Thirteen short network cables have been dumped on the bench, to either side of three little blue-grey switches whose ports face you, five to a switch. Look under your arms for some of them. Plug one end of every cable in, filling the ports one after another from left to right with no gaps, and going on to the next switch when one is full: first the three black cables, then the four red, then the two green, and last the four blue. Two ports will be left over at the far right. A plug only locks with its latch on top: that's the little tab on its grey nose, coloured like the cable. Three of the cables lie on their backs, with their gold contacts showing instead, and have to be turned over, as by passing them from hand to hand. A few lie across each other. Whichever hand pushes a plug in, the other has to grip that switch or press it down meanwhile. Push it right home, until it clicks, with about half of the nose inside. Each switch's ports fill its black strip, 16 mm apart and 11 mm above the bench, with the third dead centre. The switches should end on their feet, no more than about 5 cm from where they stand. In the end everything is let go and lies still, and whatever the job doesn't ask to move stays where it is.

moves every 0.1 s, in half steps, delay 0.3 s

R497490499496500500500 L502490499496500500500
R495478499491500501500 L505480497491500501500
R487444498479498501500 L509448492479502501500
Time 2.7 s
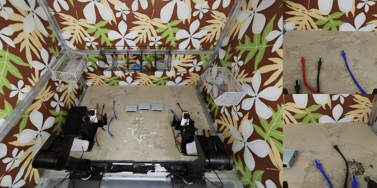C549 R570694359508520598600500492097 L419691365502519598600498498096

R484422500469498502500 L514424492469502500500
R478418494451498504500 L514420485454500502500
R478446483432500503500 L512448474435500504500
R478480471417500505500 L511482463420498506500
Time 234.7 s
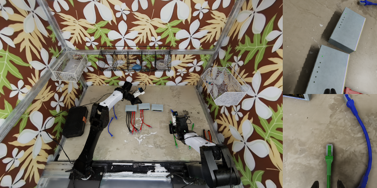C549 R557712350494577564600500510024 L498705398573568505529475408000

R498516508500504500500 L499510498
R499526514 L498510501
R501526513500506500500 L498508501
R500524516503506501500
R501516518505506501500 L499496503
R501516521505506501500 L499492503
R501518518505506501500 L501492502
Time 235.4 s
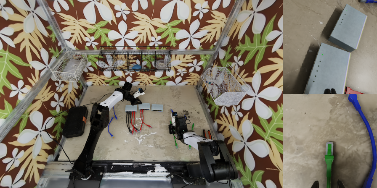C549 R557716350494578562600500510024 L498706398573568504529474408000

R501516518505506501500 L499492503
R503516517504506500500 L499492503
R501514518503506501500 L499492503
R502510515503504501500 L501492502
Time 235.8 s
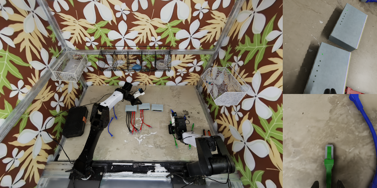C549 R557719352494578563600500510024 L498707398573568504530474408000

R501504513503504501500 L501494502
R501500513505504501500 L500496500
R500500512
R499502510
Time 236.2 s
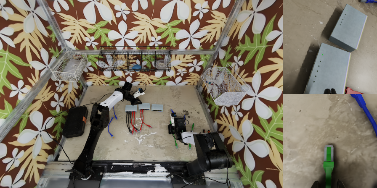C549 R557721353494578563600500509024 L498707398573568504529474408000

R500504507
R500504504
R502500503
hold
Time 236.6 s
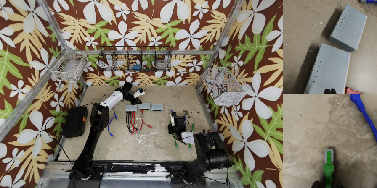C549 R556720353494577564600500509024 L498706398573568504529474408000

hold
hold
R500502500499502498476
R500502500499500498476
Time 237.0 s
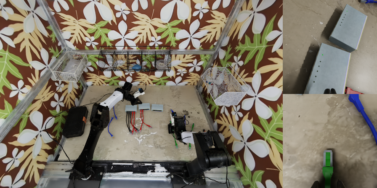C549 R557721354495576564600500508024 L498706398573568504529474408000

R500500500500500500491
hold
R497500499500500500496
hold
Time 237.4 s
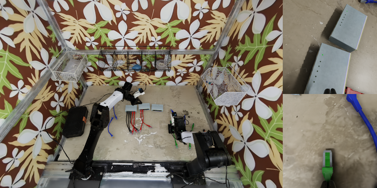C549 R557721354496576564600500507005 L498706398573568504529474408000

R498492501
R498486501
R500456500 L500502500
R499426498 L500504500
R498422504 L500506500
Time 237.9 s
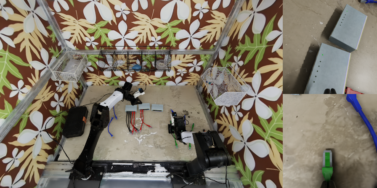C549 R557721354496576564600500507005 L498706398573568504529474408000

R494414506 L500508500
R489422497 L501508502
R488418491493498500496 L500510504
R474410495 L500508504
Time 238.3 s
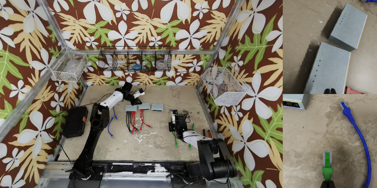C549 R557712355496575566600500506005 L498707398573568503530473408000

R463414497 L500510504
R455420494496502500496 L502512503
R470440492496506500496 L502508503
R466446497497508499496 L502510503
